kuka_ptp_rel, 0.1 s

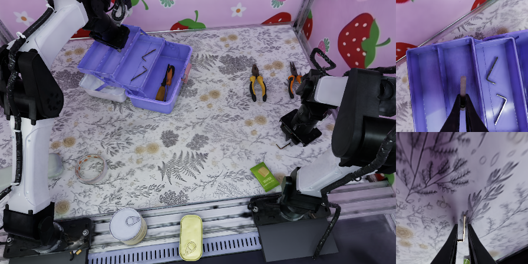R joints -19 85 37 -42 0 44, 197 -374 14, 1 -1 -100, -90 -44 0, 18. L joints -19 138 135 -59 0 13, 546 120 135, 43 -13 -89, -50 -86 -12, 8. Camera -132 -45 697, 50 -6 -86, -12 -99 0

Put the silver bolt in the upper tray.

R: PTP_REL {A1 0.31, A2 -0.07, A3 -0.03, A4 -0.01, A5 0.26, A6 0.31}
R: GRIP(0.0)
L: PTP_REL {A1 -0.01, A2 0.21, A3 0.39, A4 -0.29, A5 -0.08, A6 0.04}
L: GRIP(16.9)
